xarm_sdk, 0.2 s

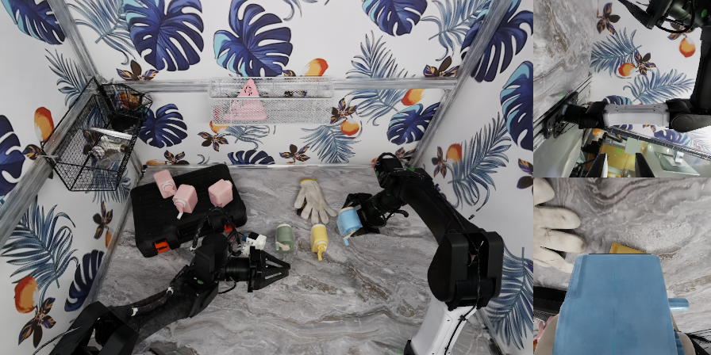R 379 -206 146, 9 51 -85, -95 -21 -22, 80. L 208 7 199, 2 -99 -12, 23 -12 97, 21. Camera -96 56 872, 67 -1 -74, -2 -100 0
right.set_servo_cartesian([379.1, -205.7, 146.5, -165.5, 28.2, -70.9])
right.set_gripper_position(735)
left.set_servo_cartesian([208.4, 7.1, 198.8, 97.3, 13.3, 2.8])
left.set_gripper_position(190)

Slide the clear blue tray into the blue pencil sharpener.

right.set_servo_cartesian([373.1, -214.0, 111.5, -179.2, 34.2, -87.2])
right.set_gripper_position(355)
left.set_servo_cartesian([208.3, 7.0, 198.8, 97.3, 13.3, 2.8])
left.set_gripper_position(181)
